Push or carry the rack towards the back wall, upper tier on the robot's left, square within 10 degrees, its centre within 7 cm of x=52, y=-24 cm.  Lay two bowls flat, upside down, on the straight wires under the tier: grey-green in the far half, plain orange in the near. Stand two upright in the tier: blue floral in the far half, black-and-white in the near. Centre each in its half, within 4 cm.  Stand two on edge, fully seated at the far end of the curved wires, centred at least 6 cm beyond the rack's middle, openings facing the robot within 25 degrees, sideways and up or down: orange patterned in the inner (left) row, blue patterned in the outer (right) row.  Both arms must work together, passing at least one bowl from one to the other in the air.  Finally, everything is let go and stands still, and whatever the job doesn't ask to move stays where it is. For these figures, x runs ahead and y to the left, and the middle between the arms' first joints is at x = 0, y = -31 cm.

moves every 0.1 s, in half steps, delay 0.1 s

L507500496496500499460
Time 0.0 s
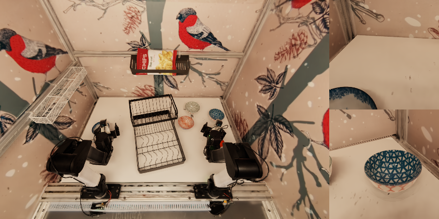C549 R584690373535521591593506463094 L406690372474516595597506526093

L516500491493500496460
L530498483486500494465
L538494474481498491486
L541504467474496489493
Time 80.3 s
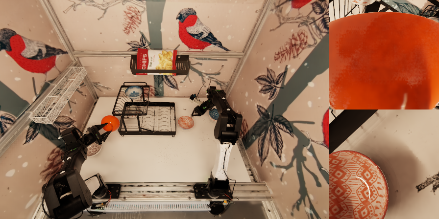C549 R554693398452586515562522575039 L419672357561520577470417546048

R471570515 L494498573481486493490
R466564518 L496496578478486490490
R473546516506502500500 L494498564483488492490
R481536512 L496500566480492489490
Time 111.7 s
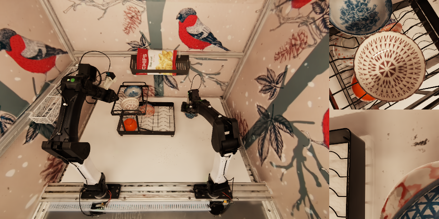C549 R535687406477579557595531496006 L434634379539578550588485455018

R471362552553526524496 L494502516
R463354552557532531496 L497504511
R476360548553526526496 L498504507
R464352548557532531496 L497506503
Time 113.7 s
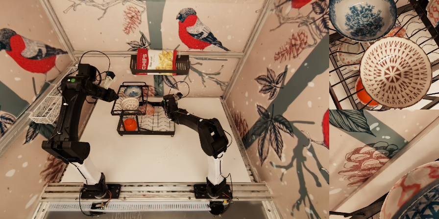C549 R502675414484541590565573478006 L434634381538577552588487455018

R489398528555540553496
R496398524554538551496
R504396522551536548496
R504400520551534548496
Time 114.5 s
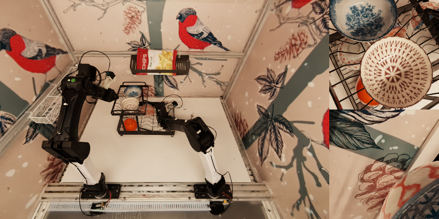C549 R495682417497524597543588480006 L433634381538577552588487455018

R505400511542522536496
R503408510539520535496
R503406510539520535496
R503396510537516533496
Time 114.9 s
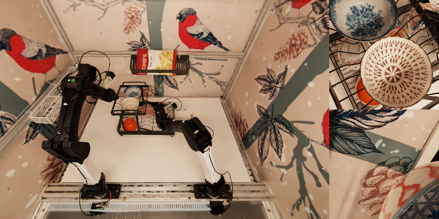C549 R495684417501520598539590481006 L433634381538577552588487455018

R505388509536514531496
R505384509536514529496
R505386509535512527496
R505388509533512528496
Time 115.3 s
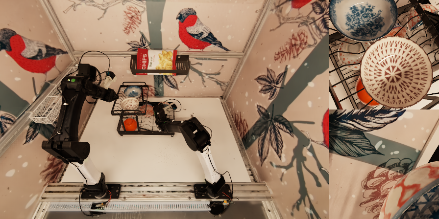C549 R495684417503518598536592483006 L433634381538577552588487455018

R504400507530510525496
R505422503525508520496
R504442499518504513496
R504456499513500511496
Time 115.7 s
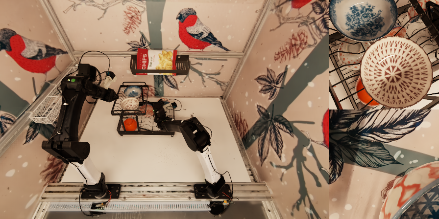C549 R495675419507509599529595490006 L433634381538577552588487455018

R501466498509498508496
R499476498506498505496
R499482498
R499488498
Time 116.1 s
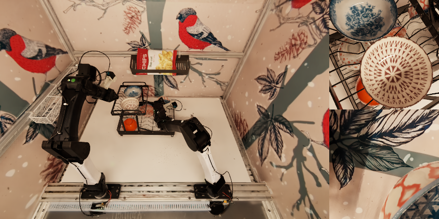C549 R495672419507504600525597494006 L433634381538577552588487455018

R499496498
hold
R498506501
R498510501
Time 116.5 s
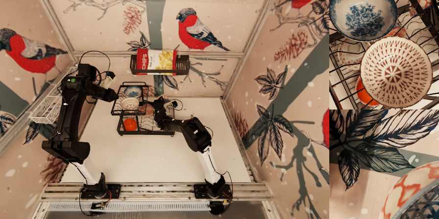C549 R496670419507503600524597495006 L433634381538577552588487455018

R498510501
R500510500
R500508500
R500508500
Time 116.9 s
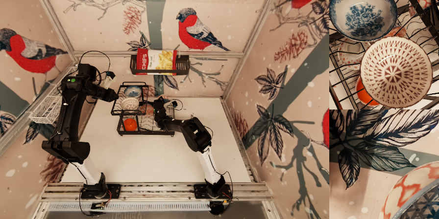C549 R495670419506503600524597495006 L433634381538577552588487455018

R502508499
R502508499
R501528504
R500546508
R499562511
R497578511
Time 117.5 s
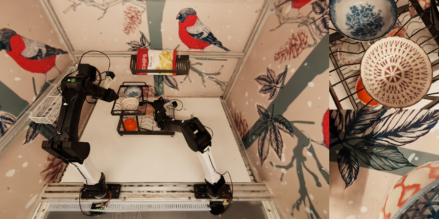C549 R495670419506503600524597496005 L433634381538577552588487455018

R495594510
R496596507494500495496
R499574504
R502560506
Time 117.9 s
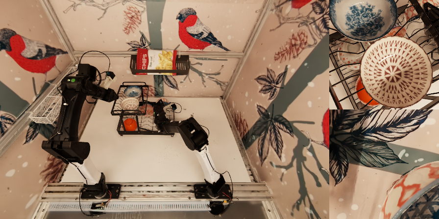C549 R494680419506504600525597494005 L433634381538577552588487455018

R502552506496500501496
R500552506
R502558506489502499496
R501564504485502498496
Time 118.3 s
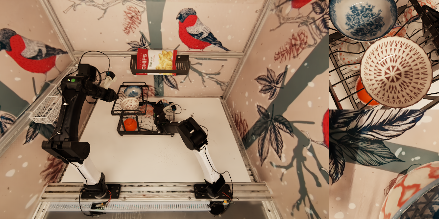C549 R494680419505504600524597495005 L433634381538577552588487455018

R501562504484502496496
R502562501476502495496
R501558498467500495496
R501552496465500495496
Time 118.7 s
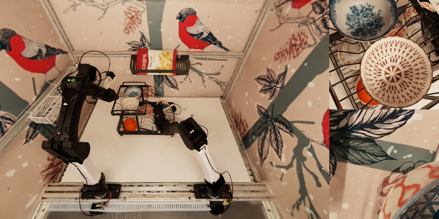C549 R494685419505510599524597489006 L433634381538577552588487455018

R500532494466500497496
R501528496472500498496
R501524498480500497496
R502522499487502498496
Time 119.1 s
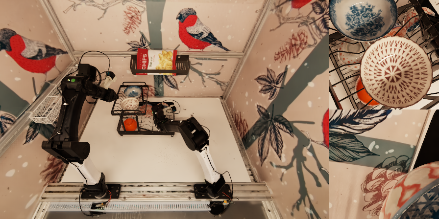C549 R494687418505523597524594477006 L433634381538577552588487455018

R500520500491502496496
R501520502493502496496
R502518501493502496496
R502518501493502496496
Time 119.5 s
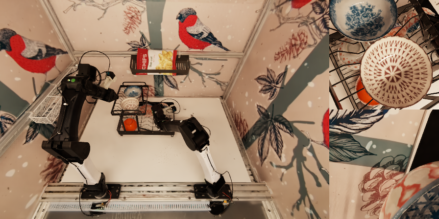C549 R494688418505524597523594475006 L433634381538577552588487455018

R502518499495500497496
R502518499
R502518499
R501518498
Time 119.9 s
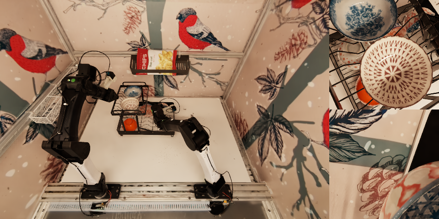C549 R494688418506525597523594474006 L433634381538577552588487455018

R501516498
R501516498
R501516498
R501516498
R501516498
R501516498
R501516498
R499514498
R500514500
R500514500
R500514500
R500514500
R500514500
R500514500
R500514500
R500512500
R500512500
R500512500
R500512500
R502512499
R502512499497500497540
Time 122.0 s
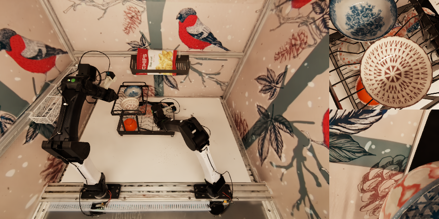C549 R494688418506525597523594475005 L433634381538577552588487455018

R502512499497500497540
R502506499497502497528
R502468501505502503500
R501458504507502504500
